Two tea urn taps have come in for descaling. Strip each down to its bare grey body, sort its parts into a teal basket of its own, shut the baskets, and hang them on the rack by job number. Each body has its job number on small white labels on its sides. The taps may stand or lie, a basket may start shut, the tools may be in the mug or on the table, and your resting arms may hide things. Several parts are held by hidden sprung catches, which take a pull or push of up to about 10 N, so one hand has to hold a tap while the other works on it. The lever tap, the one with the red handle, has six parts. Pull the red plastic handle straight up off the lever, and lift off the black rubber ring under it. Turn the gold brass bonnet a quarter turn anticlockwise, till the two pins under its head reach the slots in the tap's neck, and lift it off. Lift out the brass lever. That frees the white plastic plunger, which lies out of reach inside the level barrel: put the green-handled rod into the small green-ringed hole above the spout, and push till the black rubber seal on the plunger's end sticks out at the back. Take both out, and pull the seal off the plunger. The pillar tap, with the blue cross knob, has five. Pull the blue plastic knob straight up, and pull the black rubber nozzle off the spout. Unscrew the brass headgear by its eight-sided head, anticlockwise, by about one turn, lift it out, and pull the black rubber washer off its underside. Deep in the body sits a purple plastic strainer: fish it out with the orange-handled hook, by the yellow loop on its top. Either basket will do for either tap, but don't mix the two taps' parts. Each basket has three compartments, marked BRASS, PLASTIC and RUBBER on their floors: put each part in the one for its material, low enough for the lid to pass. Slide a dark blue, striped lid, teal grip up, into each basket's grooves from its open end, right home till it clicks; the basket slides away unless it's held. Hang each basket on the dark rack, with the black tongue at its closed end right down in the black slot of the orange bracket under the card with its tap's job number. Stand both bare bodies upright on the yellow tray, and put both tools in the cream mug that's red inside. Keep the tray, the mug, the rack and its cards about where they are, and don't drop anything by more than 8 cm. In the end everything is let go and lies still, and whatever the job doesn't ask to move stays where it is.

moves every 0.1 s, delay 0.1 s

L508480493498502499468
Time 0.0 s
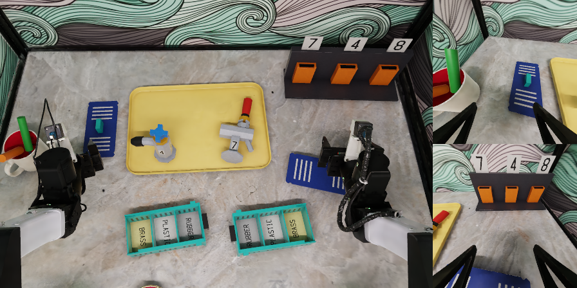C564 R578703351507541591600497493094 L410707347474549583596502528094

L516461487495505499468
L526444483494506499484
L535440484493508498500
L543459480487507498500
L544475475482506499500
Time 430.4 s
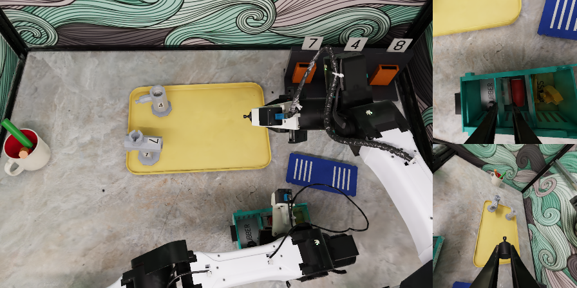C564 R518660342417550525496450586018 L530713297484587548599515505026

L498501501
L498501501
L498501501
L498501501
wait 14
R514490487497501495490 L500480500
R527479475495503489490 L500460500
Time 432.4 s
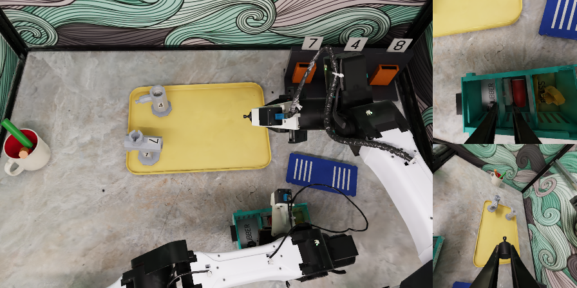C564 R518660342417550525496450586018 L529713297483586548599516505026

R532481464494503487490 L487457497499502498500
R532488455494503486490 L472465494498503497500
R529499449492503486490 L456479490497505499500
R520504463493502489490 L477487493497505497500
R516513465493502488490 L484491494497505494500
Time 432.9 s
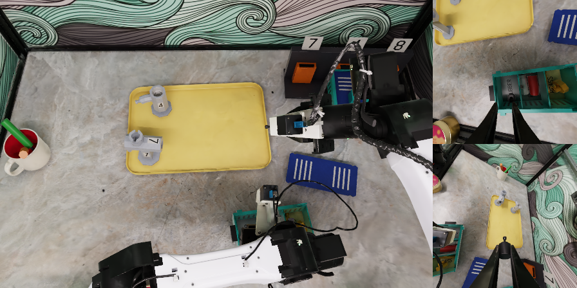C564 R528652331425561525493455589018 L518700295484586548598517503026

R514521465493503488490 L482495494496506493500
R514525459493503486490 L469495491494506494500
R512520467495503489490 L483492494495505493500
R506523469495502489490 L487489494496505491500
R503531470494503489490 L483493492495507493500
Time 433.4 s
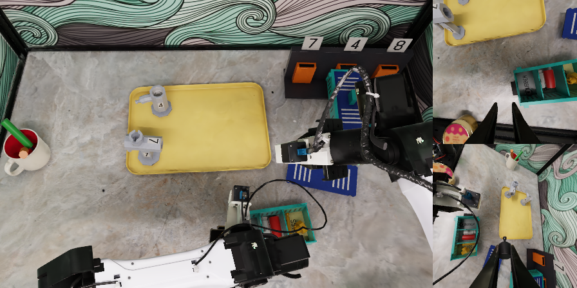C564 R533657320433571524490460591018 L506695292490588547599513497026

R502539466492503487490 L471495488494507494500
R503528476495504490490 L483494492495506494500
R502527482496505490490 L485492492495506493500
R499532483496505490490 L482494491495507494500
R496540479495505488490 L470495489494507495500
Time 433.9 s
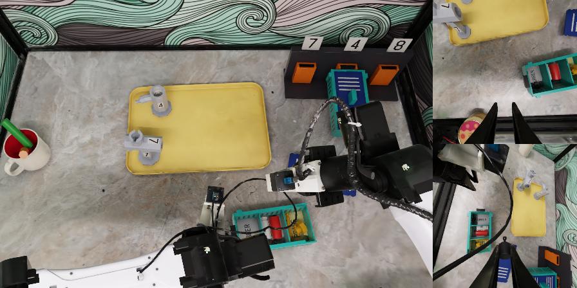C564 R533667310443580518486469594018 L494691289497589545599507491026

R498529486497505491490 L482494492495506495500
R498527490498506491490 L483493492495506495500
R495530492499506490490 L479496490494507496500
R492539487497506488490 L469496488494508497500
R496529491498506491490 L480495490495507496500
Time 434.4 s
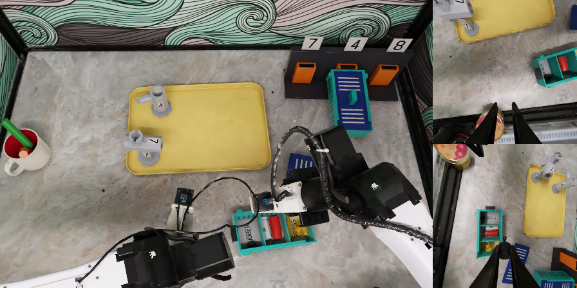C564 R529680303453587513484477596018 L481688287504590543599502486026

R495530496499507491490 L494498493495506498500
R492534498498507490490 L505505495495505500500
R488541495497506488490 L507507496495503501500
R493534497498505490490 L508506497496503500500
R495527500499506492490 L508506497496502500500
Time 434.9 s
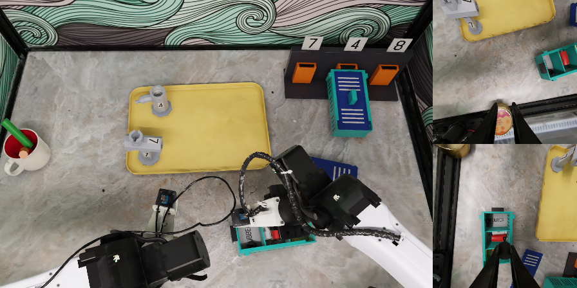C564 R525692299464593510484484597018 L475685285507591541598500482026

R496522502500506493490 L507504498497502499500
R495523500499504493490 L506502499
R496523499499504493490 L505499500
R498520498499503494490 L503499501
R499517498500503495490 L502499501
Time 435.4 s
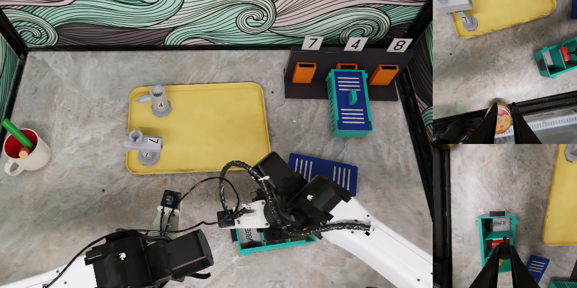C564 R521698299471595509486486598018 L477687284508592538598500480026

R500516497500503495490
R501516497500502495490
R501517497499502494490
R502516497499502495490
R503513496500502495490
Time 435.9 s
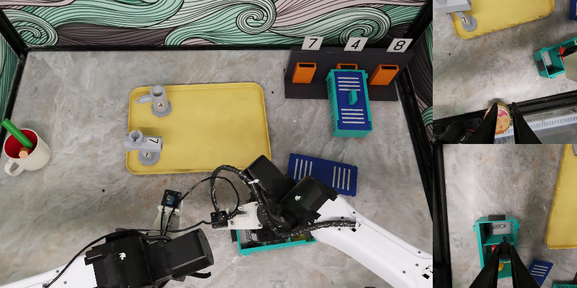C564 R520702300474596508487488598018 L477687284509592538598499480026

R503509497500501496490
R504508496500501497490
R505508497500501497490
R505507497500501497490
R505507496500501497490
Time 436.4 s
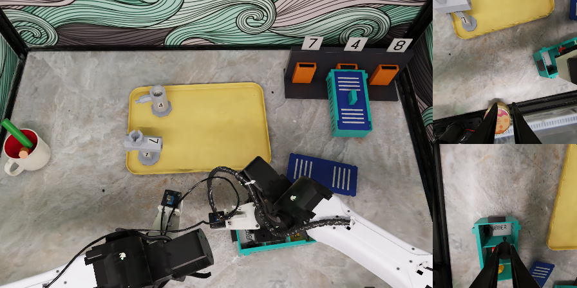C564 R519703300475596508488488599018 L477687284509592538598499480026

R504506496
R503504497
R502501500
hold
hold
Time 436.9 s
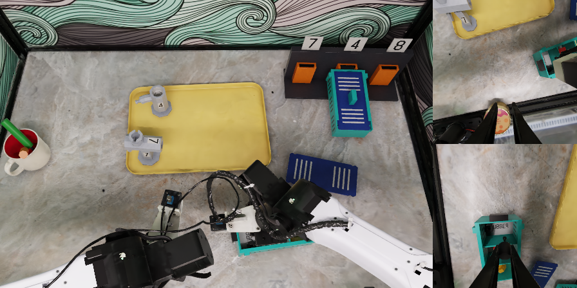C564 R520705299477597508488489599018 L477687284509592538598499480026

hold
R499509501
R499518502
R499525502500499501490
R498524504
R496519505501499502490
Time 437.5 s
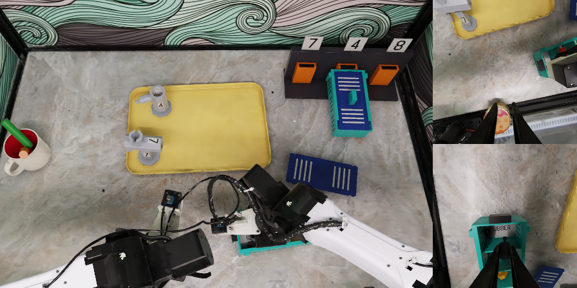C564 R521710298478597508488490599018 L477687284509592538598499480026

R494510506502498503490
R495508505502498503490
R496508504501498502490
R497510503
R498510502
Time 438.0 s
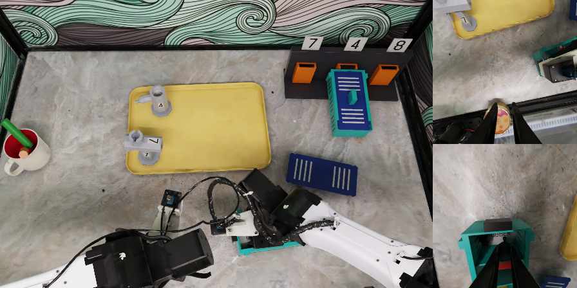C564 R520715299477597509488488599018 L477687284509592538598499480026

R498510502
R498510502
R499507502
R499505501
R499502501
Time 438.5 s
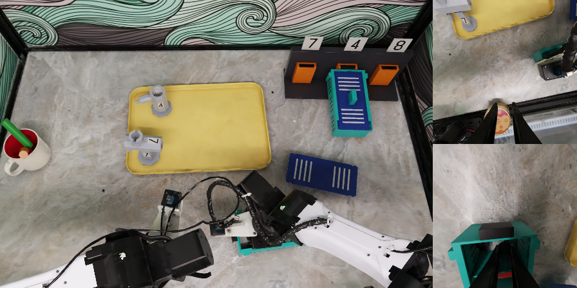C564 R520718299477597509488488598018 L477687284509592538598499480026

hold
hold
R500502500499498501514
R500502500499498501508
R500501500499499501506
